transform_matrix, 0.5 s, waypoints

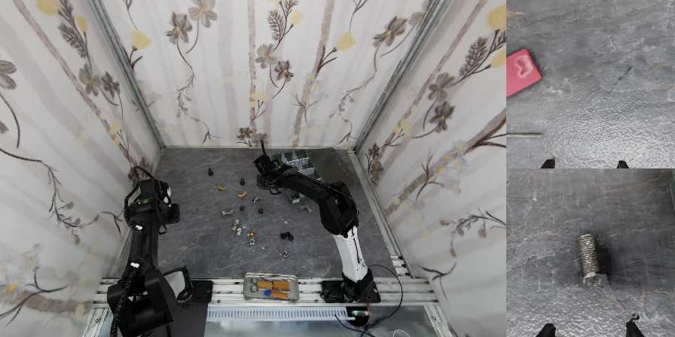R 444 -5 71, 48 9 -87, 11 -99 -4, 42. L 237 376 137, 37 5 -93, 17 -98 1, 40. Camera -130 69 884, 63 -1 -77, 0 -100 2
right matrix: 0.869 0.111 0.483 0.444 0.079 -0.993 0.086 -0.005 0.489 -0.037 -0.871 0.071; gripper: 0.042
left matrix: 0.913 0.173 0.369 0.237 0.164 -0.985 0.054 0.376 0.373 0.011 -0.928 0.137; gripper: 0.040

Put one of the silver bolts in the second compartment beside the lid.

right matrix: 0.858 0.266 0.440 0.465 0.272 -0.961 0.050 0.000 0.436 0.077 -0.896 0.017; gripper: 0.037
